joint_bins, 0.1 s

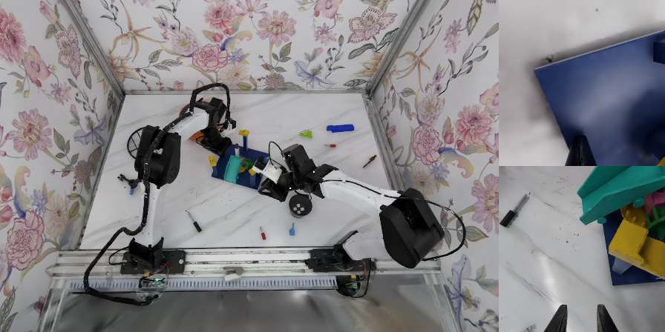R joints 35 77 41 -17 -28 -17, 217 -51 97, 14 68 -72, 89 -40 -20, 25. L joints -23 131 104 -60 12 11, 403 100 23, -4 -21 -98, -55 -81 20, 0. Camera -159 4 903, 50 -1 -87, -1 -100 0

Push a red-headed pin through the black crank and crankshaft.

150 129 131 115 147 160 68 128 128 128 128 128 128 0
